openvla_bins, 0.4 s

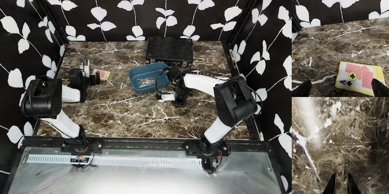R 168 43 899, 1 51 86, 12 -85 51, 15. L -325 -143 968, 0 -60 80, 99 9 7, 95. Camera 842, -2 -50 -87

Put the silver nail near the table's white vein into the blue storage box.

128 132 135 128 128 128 42 128 128 128 128 128 128 255
